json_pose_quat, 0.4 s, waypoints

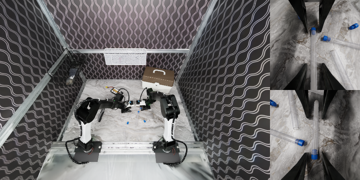R 343 -125 14, -8 55 -83, 99 15 0, 37. L 327 -10 14, 7 -70 -71, -99 -10 1, 38. Camera -135 -57 891, 63 0 -78, 0 -100 0
{"right": {"position": [0.343, -0.125, 0.014], "rotation": [0.220, -0.624, -0.726, -0.189], "gripper": 0.037}, "left": {"position": [0.327, -0.010, 0.014], "rotation": [0.258, 0.688, -0.617, 0.281], "gripper": 0.038}}

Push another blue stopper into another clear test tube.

{"right": {"position": [0.344, -0.134, 0.047], "rotation": [0.218, -0.626, -0.725, -0.187], "gripper": 0.038}, "left": {"position": [0.330, -0.011, 0.045], "rotation": [0.257, 0.690, -0.614, 0.284]}}
